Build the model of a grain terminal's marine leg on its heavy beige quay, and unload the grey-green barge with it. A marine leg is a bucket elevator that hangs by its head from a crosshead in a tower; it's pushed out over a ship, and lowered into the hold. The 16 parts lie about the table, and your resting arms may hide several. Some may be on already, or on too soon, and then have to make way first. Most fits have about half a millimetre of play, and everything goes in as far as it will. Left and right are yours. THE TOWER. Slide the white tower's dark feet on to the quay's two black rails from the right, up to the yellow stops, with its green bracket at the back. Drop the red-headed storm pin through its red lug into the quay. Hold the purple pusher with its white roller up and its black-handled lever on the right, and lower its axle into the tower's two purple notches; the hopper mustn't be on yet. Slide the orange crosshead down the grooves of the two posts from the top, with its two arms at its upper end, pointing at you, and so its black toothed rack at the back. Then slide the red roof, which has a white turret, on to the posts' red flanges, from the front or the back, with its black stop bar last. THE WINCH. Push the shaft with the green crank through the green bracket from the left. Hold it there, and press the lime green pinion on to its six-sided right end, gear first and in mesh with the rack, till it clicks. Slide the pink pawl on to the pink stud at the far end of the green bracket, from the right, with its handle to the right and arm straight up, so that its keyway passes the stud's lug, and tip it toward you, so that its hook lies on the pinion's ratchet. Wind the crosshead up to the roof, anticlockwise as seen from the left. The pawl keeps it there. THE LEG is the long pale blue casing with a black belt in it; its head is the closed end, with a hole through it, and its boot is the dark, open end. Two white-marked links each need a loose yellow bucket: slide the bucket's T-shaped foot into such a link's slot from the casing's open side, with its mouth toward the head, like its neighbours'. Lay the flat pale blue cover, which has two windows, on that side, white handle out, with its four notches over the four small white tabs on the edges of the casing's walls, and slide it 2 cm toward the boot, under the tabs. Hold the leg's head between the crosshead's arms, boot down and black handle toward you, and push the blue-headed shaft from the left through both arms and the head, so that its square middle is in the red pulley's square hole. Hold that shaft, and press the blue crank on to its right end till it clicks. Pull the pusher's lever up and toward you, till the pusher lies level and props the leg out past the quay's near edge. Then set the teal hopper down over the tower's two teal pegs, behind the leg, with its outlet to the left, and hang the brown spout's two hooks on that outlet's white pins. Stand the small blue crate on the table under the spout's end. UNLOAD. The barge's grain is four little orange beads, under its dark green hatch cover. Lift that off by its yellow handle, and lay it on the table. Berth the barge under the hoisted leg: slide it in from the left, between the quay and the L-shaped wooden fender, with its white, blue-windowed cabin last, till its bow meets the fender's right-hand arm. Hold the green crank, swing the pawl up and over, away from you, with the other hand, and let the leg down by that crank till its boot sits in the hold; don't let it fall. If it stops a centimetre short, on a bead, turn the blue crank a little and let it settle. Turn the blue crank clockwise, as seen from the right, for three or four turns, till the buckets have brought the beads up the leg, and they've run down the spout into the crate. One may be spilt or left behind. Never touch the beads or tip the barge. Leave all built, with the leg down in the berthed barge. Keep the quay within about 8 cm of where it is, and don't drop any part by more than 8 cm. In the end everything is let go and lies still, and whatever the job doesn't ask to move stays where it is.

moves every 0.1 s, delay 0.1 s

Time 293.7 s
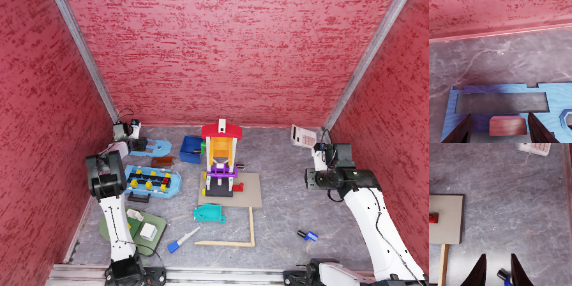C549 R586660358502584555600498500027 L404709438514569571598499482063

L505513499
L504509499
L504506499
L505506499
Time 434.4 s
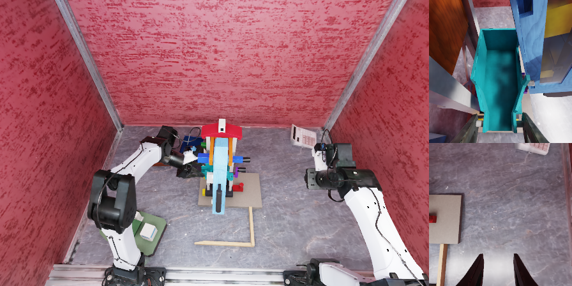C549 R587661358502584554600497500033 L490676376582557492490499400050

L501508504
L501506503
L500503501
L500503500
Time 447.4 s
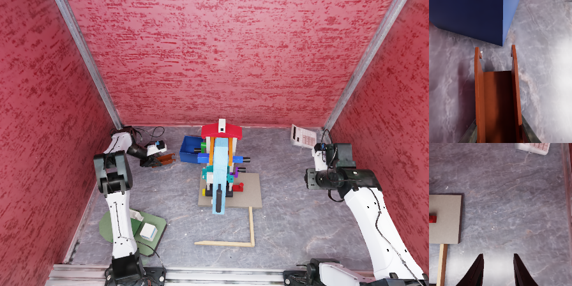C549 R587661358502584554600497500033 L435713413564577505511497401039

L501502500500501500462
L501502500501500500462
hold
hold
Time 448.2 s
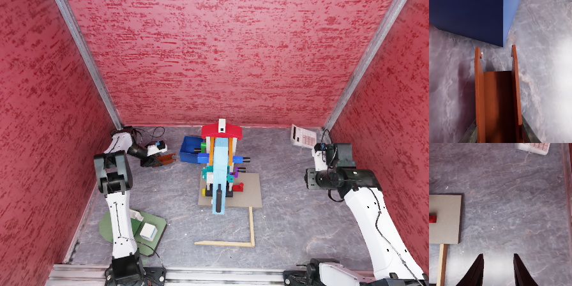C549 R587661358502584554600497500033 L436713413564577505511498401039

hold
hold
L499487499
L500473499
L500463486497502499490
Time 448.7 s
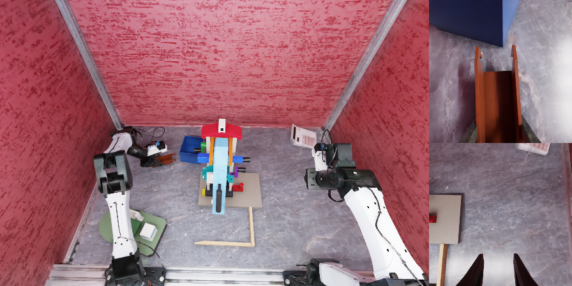C549 R587661358502584554600497500033 L436713413564576505511498401039

L500454475496504497490
L505457464495506496490
L509463458494507495490
L511474458493507495490
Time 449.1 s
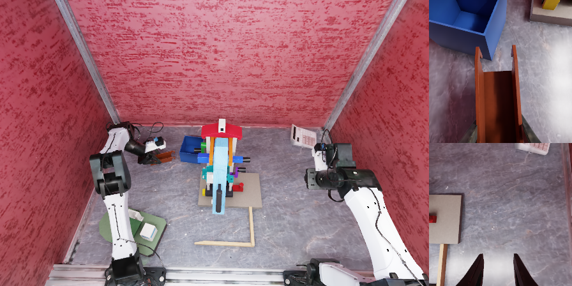C549 R587661358502584554600497500033 L437701407565576501507495400039

L519480462493507496490
L526482467494506498490
L530480470496506498490
L535477473497506499490
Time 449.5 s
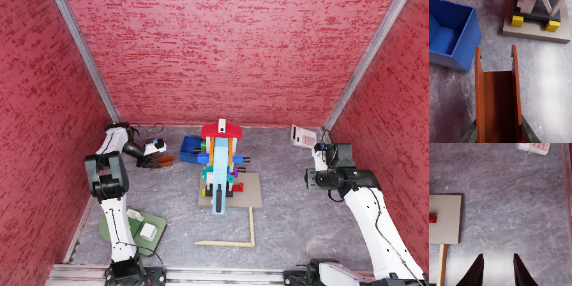C549 R587661358502584554600497500033 L441695398567574495503490401039

L535476476497505499490
L533478476496504499490
L532480476495503499490
L532481475494503500490
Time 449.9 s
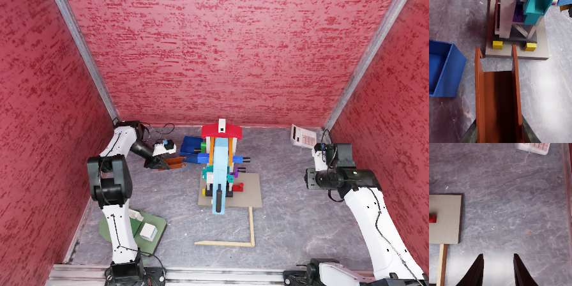C549 R587661358502584554600497500033 L454686389566574489494491401039

L529482477494502500490
L523485481494502500490
L518489484495501500490
L514492486495500500490
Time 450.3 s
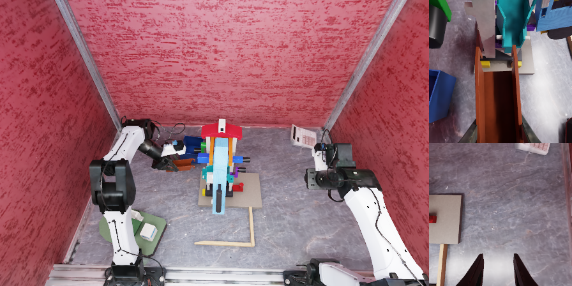C549 R587661358502584554600497500033 L464680383565574485490490401039

L514493486495500500490
L514496489496500499490
L514499491496500499490
L513504494496500499490
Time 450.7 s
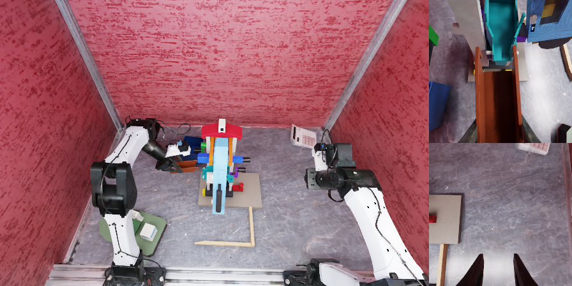C549 R587661358502584554600497500033 L469678380565574483488488401039

L511506498
L510506501
L506505502
L505505502
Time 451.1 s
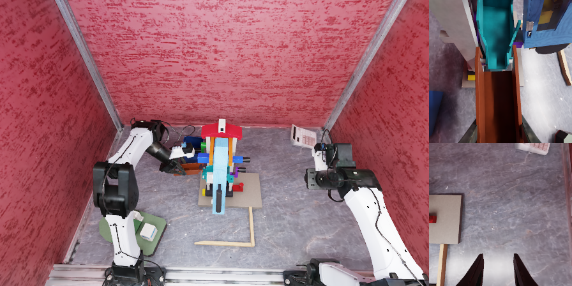C549 R587661358502584554600497500033 L473679378565574481488485402039

L506506502
L507506501
L508505501
L505503502
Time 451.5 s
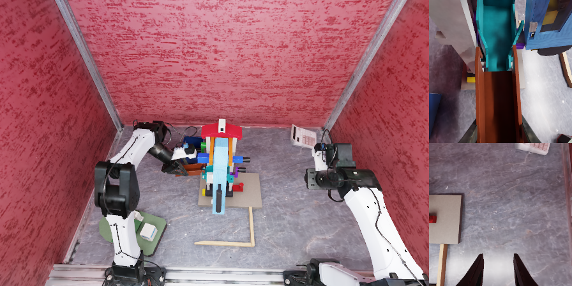C549 R587661358502584554600497500033 L474680378565574481488485402039

L502501502
L501501502
L501501502
L501501502
L501501502
L501501502
L501501502
L501501502
L501501502
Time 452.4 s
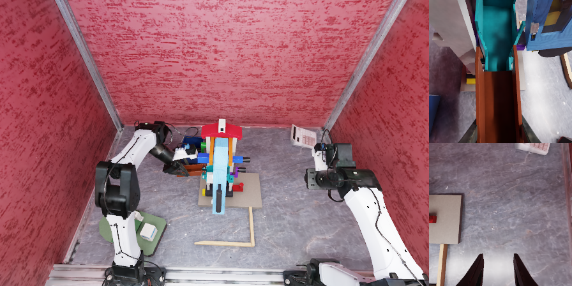C549 R587661358502584554600497500033 L475681378565574481488485402039

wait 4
L500503501
L500506501500501499490
L500507501
L499510500
L499513499499502499490
L499513499
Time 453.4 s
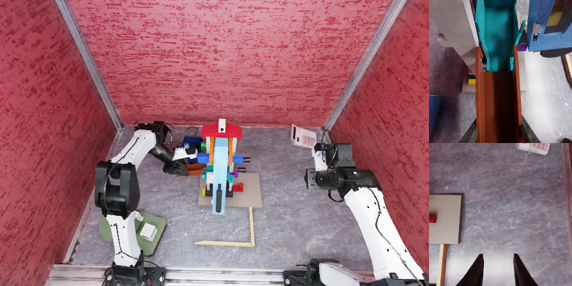C549 R587661358502584554600497500033 L475681379566573482489486402039

L499512499
L498512498498503501490
L497511496497503502490
L496511495497503502490
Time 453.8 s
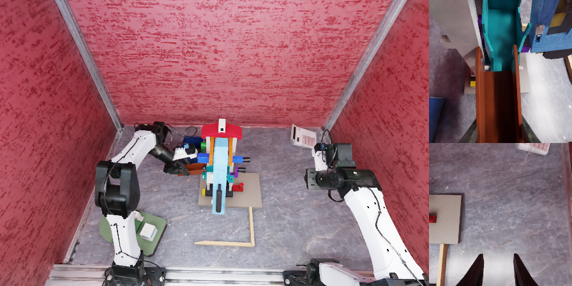C549 R587661358502584554600497500033 L476682380568572483488487402039

L496510493498502502490
L496508490500502502490
L497506490
L497501493
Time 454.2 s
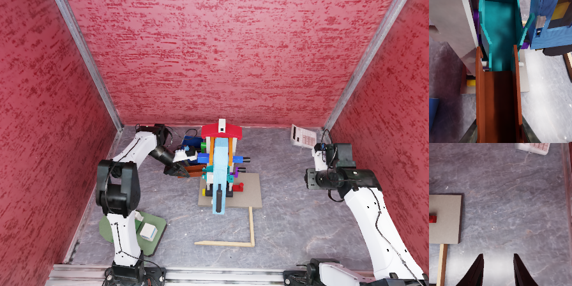C549 R587661358502584554600497500033 L476685379568571481487486402039

L497499496508501502490
L497498497515500502490
L497497496513501502490
L497496496509501503490
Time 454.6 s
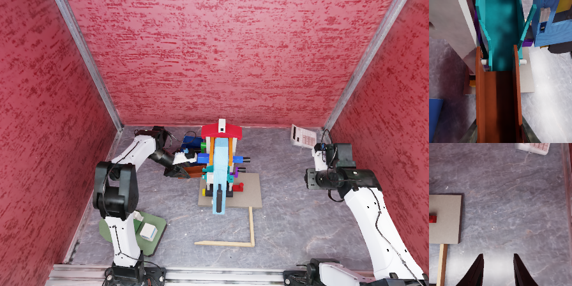C549 R587661358502584554600497500033 L476686379569571485487492401039

L497500498503501504490
L498503498501501504490
L498505498500501504490
L498507498500501504490
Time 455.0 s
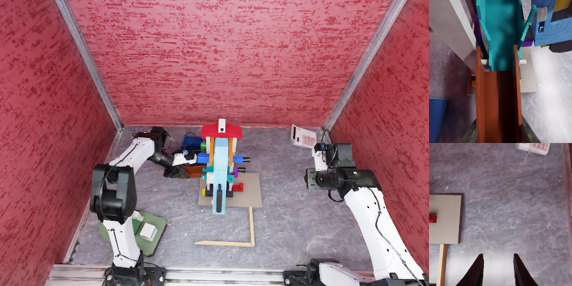C549 R587661358502584554600497500033 L476685379569571489487497401039

L498507498500501504490
L498507498500501504490
L498507498500501504490
L498507497500501504490
L498507497500501504490
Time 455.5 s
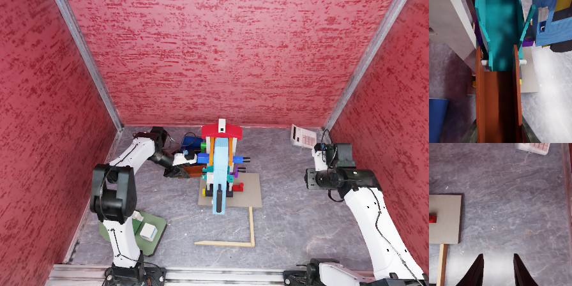C549 R587661358502584554600497500033 L476685379569572490487498401039

L498507497499501504490
L498506496499501504490
L498505496499500503490
L498504496498500503490
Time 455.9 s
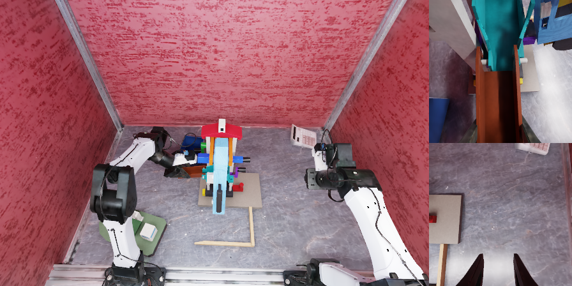C549 R587661358502584554600497500033 L476686380568573490487499401039

L498503495
L498498495
L498493495
L500491496
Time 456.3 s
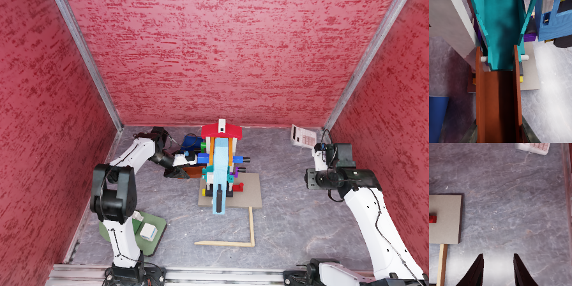C549 R587661358502584554600497500033 L475686379567574490487499401039

L500491496
L499486496495500499490
L499480496491500499490
L499475496488500499490
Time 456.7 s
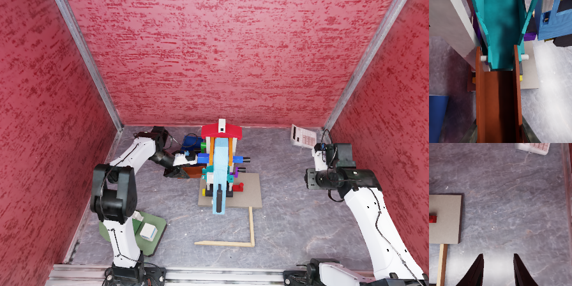C549 R587661358502584554600497500033 L475686379565575489487497401039

L499474498487500498490
L499483500491500498490
L499492500495499497490
L499499501498499497490
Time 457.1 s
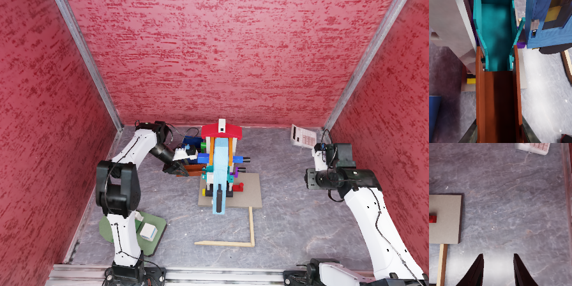C549 R587661358502584554600497500033 L475682378564574479486485402039

L500498504501498497490
L500498505501498497490
L500498505501498497490
L500496506501498497490
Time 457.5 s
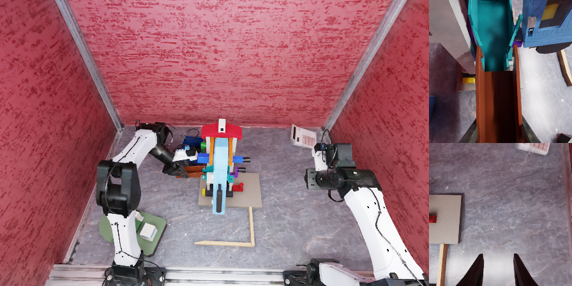C549 R587661358502584554600497500033 L475682377564574478486483402039

L500495506502498497490
L500495506502498496490
L500495506502498497490
L501496506502499497490
L502496505501499497490
L502496505501499497490
L502496504501499497490
L502496504
L501497504
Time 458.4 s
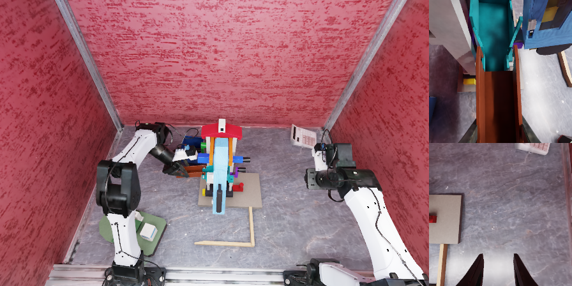C549 R587661358502584554600497500033 L475682377565573478486484402039

L500498502
hold
hold
hold
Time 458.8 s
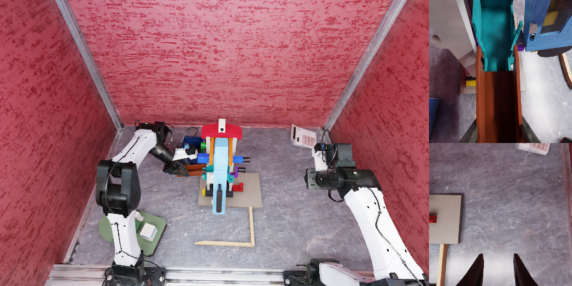C549 R587661358502584554600497500033 L475681378566572479486485402039

L499503500
L498507500
L498507500
L498510500499499501490
L497512500
L497512499
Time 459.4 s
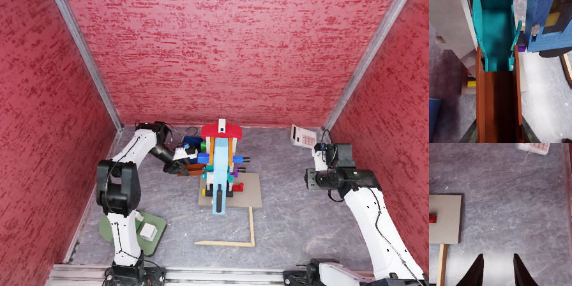C549 R587661358502584554600497500033 L476681379567572480486486402039

L497512498
L497511498499499503490
L497511498499499503490
L497511499499499503490
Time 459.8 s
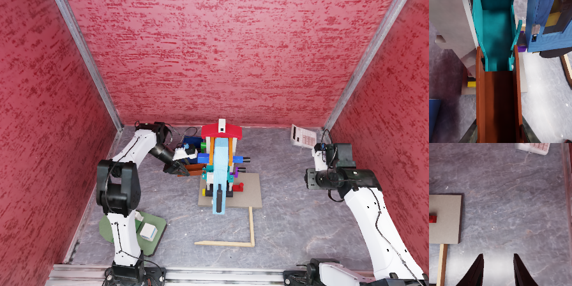C549 R587661358502584554600497500033 L476682379567571480486486402039

L497511496500499503490
L497509494501499503490
L497506494502500503490
L497500495502500503490
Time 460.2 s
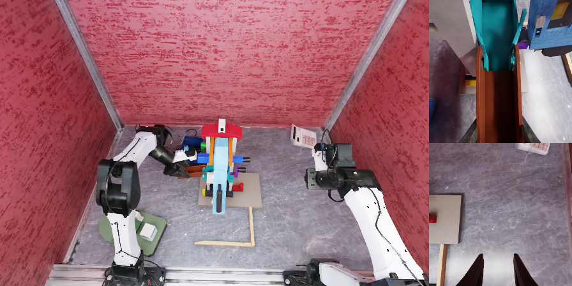C549 R587661358502584554600497500033 L475685378568571480487484402039

L498496498510501503490
L498495500517500503490
L498493500516500503490
L498491501512501503490
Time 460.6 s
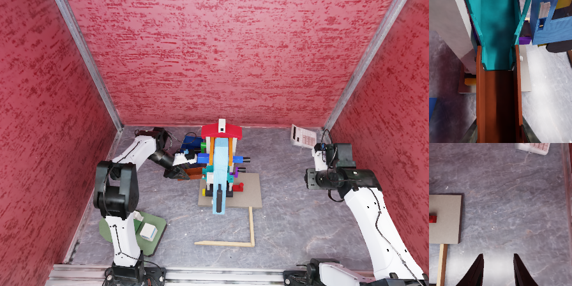C549 R587661358502584554600497500033 L475687378568572485488490401039

L499494502506501503490
L499497501503501503490
L499500501503501503490
L499503501503501503490
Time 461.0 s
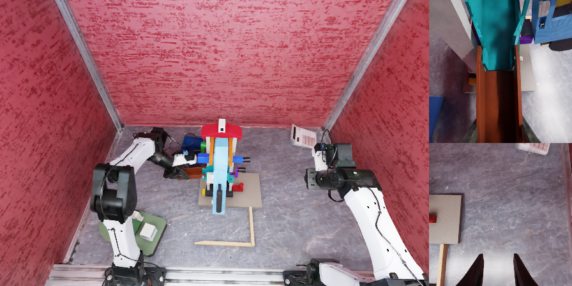C549 R587661358502584554600497500033 L475686378568572488489494401039

L499503501503501503490
L499503501503501503490
L499502500502501503490
L499502500502501503490
L499502500502501503490
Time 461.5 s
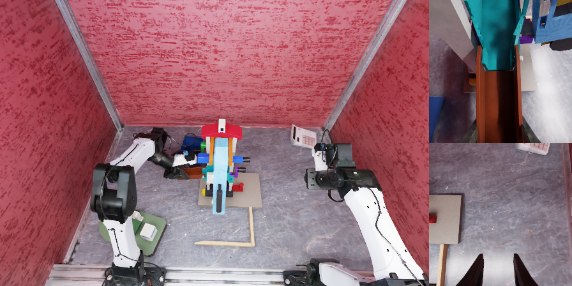C549 R587661358502584554600497500033 L475687378568572488488495401039

L499502500502501503490
L498502500502501503490
L497501500502500503490
L498500500
L498500500
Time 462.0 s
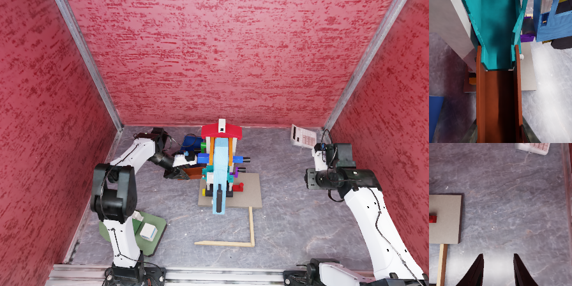C549 R587661358502584554600497500033 L475687378567573488488495401039

L498499500
L498499500
hold
hold
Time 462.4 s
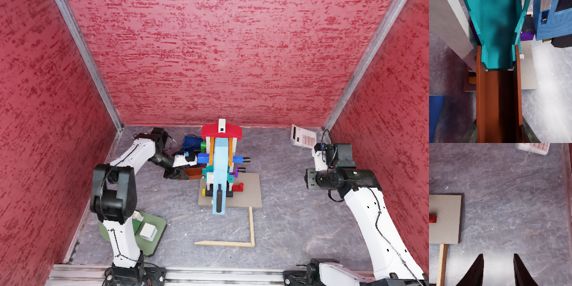C549 R587661358502584554600497500033 L475687378566574489488496401039

hold
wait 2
L501501499499500496490
L501503499499501494490
L502504499500501491490
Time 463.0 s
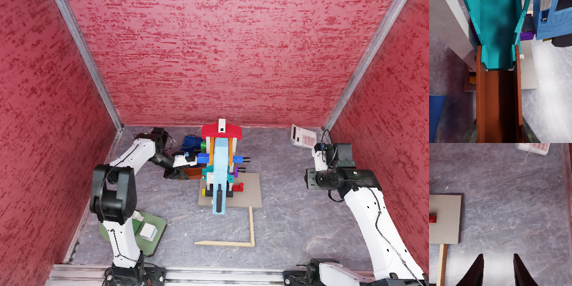C549 R587661358502584554600497500033 L475687378566574490488497401039

L502505500500501489490
L502504500499501491490
L502503500499501493490
L502502500499501495490
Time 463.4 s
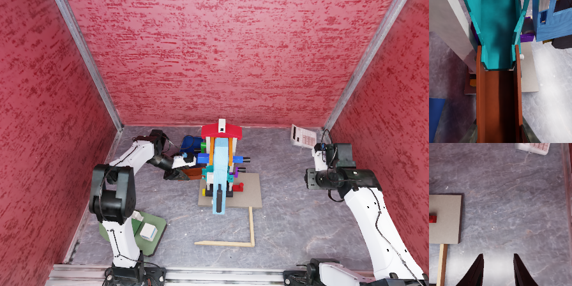C549 R587661358502584554600497500033 L475688378570571490488499401039

L502502500498501495490
L501502500498501495516
L501502500498500496516
L501502499498500496515
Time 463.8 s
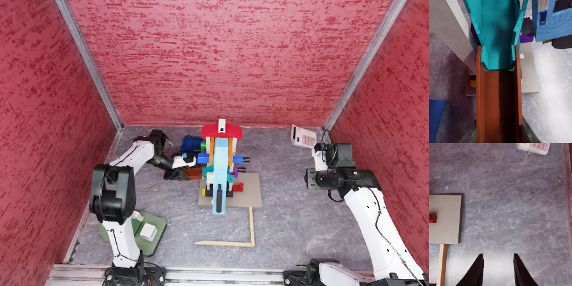C549 R587661358502584554600497500033 L475688378571570491487499401039

L503500499498500496500
L504499498498501497500
L503499499
L502499499
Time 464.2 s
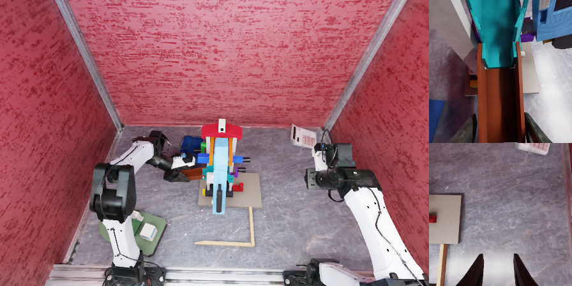C549 R587661358502584554600497500033 L475689379572568490487499401053

L501497499
L490487500
L479478501
L472473507500496501500
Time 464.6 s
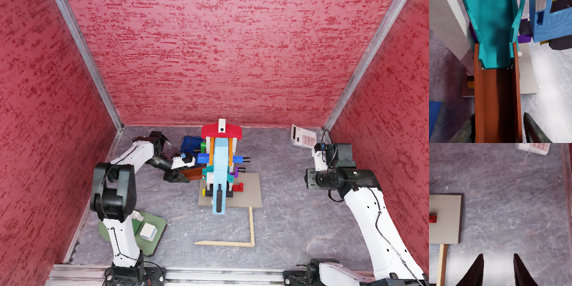C549 R587661358502584554600497500033 L475689378573567488487497401053

L472474511499493501500
L479483517497486503500
L485488524496481504500
L488492531495477505500
